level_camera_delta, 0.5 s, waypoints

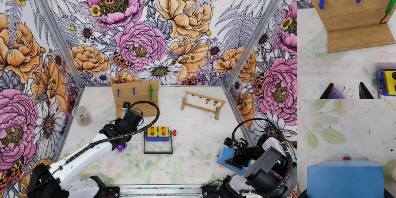R 431 816 305, -44 87 24, 49 0 87, 76. L -106 681 431, -8 64 76, 100 9 3, 34. Camera 880, 0 76 65, 100 0 0

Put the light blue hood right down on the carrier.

R449420516495503503490 L500500500500500500499
